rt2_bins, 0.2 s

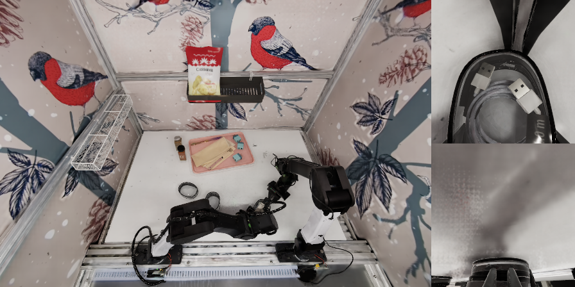R 219 -218 28, -34 39 -86, -77 -64 1, 8. L 157 -155 20, 56 -42 -72, -61 -79 -2, 70. Camera -122 56 887, 65 0 -76, -1 -100 -1

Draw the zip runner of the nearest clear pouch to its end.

0 133 134 128 129 128 159 246 128 128 128 128 128 128 77
